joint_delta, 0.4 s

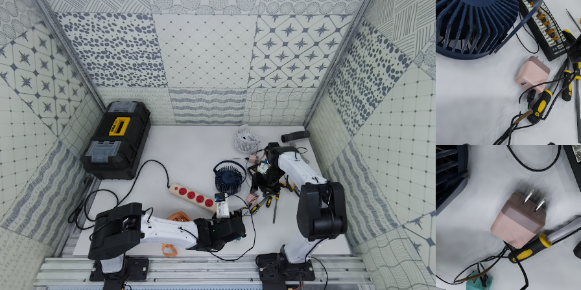R joints 5 96 69 -69 -18 9, 267 -224 98, -14 31 -94, -11 -95 -30, 53. L joints -81 107 59 1 -40 -68, 188 -118 86, 70 -40 -59, -10 -88 47, 50. Camera -100 -50 884, 62 0 -78, 0 -100 0

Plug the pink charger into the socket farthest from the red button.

R482529519556481441499 L466539537549389452501
